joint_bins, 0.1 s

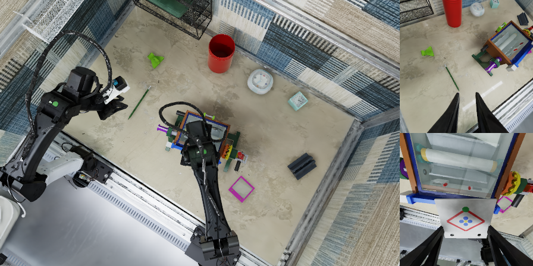R joints 43 102 102 -88 0 23, 241 -82 198, 1 2 -100, 34 -94 -2, 75. L joints 3 64 68 -64 24 24, 262 248 243, 47 -38 -79, -50 -86 12, 27. Camera 163 -126 1189, 16 9 -98, 53 -85 0

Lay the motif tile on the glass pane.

127 138 140 127 128 131 95 128 128 128 128 128 128 75
